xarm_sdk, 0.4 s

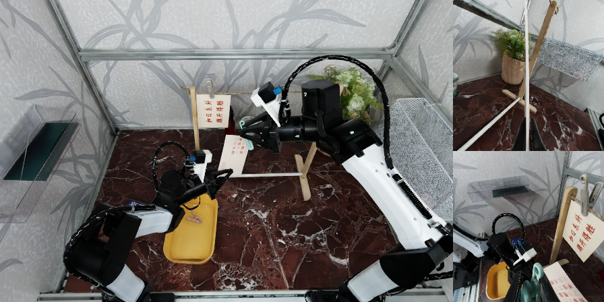R 312 0 438, 27 91 -31, 95 -31 -10, 20. L 334 40 229, 46 -89 5, -85 -42 32, 1. Camera -123 50 886, 64 0 -77, -1 -100 0
right.set_servo_cartesian([311.6, 0.3, 438.0, -162.7, -71.1, 55.3])
right.set_gripper_position(182)
left.set_servo_cartesian([333.8, 40.0, 229.0, 81.2, -70.8, 35.5])
left.set_gripper_position(12)

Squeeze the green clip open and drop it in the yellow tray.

right.set_servo_cartesian([289.3, 20.1, 398.3, -173.4, -64.0, 63.8])
right.set_gripper_position(165)
left.set_servo_cartesian([324.2, 76.7, 226.1, 81.6, -61.2, 40.6])
left.set_gripper_position(0)
